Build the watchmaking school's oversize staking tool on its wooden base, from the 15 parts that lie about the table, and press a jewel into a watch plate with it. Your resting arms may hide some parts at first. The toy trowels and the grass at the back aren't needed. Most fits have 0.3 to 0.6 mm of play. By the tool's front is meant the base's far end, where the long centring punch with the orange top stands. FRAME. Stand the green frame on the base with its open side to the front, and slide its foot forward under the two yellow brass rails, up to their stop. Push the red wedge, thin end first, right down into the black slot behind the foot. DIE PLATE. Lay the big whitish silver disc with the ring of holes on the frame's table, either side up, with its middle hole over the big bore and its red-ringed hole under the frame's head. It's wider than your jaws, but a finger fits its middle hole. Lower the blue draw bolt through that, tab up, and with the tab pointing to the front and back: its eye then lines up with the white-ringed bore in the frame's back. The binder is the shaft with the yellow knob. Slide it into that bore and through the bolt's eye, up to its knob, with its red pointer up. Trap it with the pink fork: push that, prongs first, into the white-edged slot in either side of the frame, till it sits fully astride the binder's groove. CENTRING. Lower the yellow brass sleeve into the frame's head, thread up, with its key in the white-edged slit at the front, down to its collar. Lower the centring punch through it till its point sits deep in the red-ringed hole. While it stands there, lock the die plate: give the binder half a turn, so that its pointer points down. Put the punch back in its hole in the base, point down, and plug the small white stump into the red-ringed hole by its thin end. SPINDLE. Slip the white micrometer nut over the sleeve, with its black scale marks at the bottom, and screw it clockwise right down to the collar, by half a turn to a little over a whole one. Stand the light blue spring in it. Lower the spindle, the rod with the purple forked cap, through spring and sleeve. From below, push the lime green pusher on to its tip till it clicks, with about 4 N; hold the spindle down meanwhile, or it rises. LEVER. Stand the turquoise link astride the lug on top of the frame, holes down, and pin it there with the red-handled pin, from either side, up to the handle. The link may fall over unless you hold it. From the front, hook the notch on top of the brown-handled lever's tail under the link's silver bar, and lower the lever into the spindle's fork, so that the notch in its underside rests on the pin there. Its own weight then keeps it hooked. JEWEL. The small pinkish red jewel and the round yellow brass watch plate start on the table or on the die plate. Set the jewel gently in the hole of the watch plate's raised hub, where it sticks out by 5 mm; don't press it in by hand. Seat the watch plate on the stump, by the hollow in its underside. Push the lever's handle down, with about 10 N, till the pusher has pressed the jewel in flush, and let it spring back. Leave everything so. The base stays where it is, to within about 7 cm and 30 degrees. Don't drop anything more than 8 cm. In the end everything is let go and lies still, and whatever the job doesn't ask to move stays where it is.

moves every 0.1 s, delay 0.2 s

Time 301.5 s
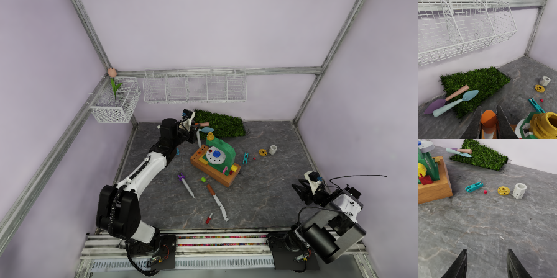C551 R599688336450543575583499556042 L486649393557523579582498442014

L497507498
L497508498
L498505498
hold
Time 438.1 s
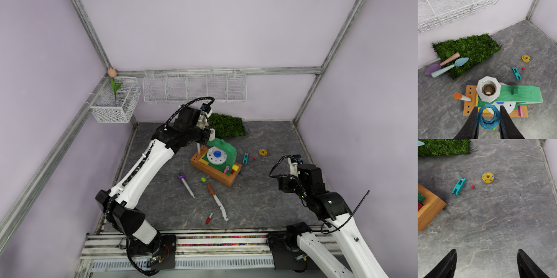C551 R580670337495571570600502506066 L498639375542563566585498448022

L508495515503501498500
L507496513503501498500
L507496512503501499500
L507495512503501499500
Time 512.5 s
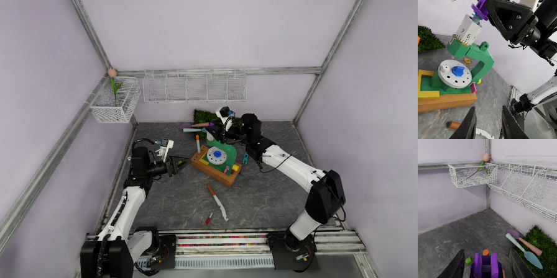C551 R498634379414514549550500587048 L477655347590516540540436435027

L485526499489495519505
L482528500487495520500
L481528500486495521500
L481528499486495521500
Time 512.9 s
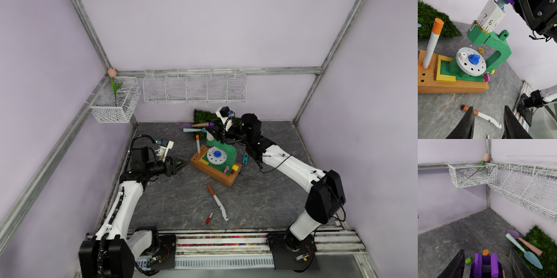C551 R498634379414514549550500587048 L473662349583535543555437445032

L482527499485494521500
L481526499486494521507
L481525500486494521507
L481524501486494521506
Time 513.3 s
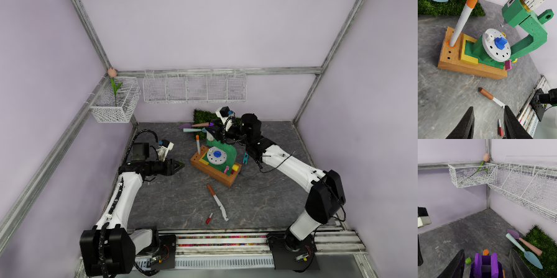C551 R498634379414514549550500587048 L467671350570558541571442460035

L482524502486494520500
L482523503486494520500
L481522504486493520500
L483522506487492520500
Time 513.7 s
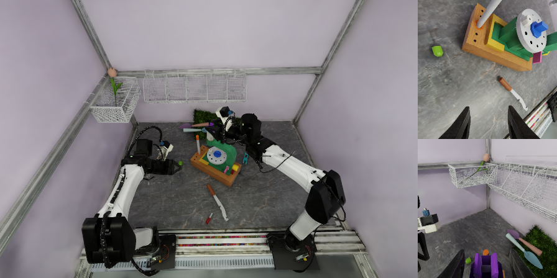C551 R498634379414514549550500587048 L461681351553577535584453474041

L483522509487492519500
L486524515487491519506
L488525522487491519506
L492526528487491518500
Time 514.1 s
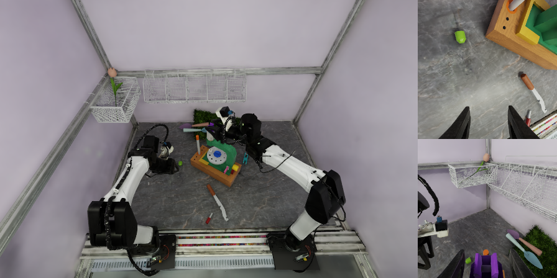C551 R498634379414514549550500587048 L455691355532592524595470487045

L495526530487491517500
L496518523490493513500
L498517523490494512500
L499516523490494511500
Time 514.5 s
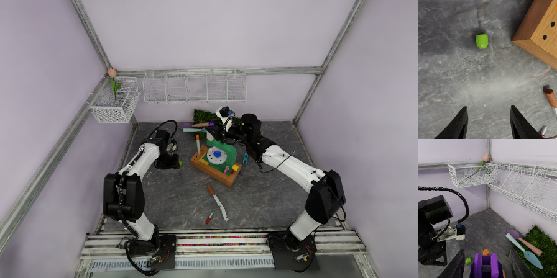C551 R498634379414514549550500587048 L454700364517598514599484496046

L501517525491495510500
L503517520491496508500
L503513514492497507500
L503508512493498505500
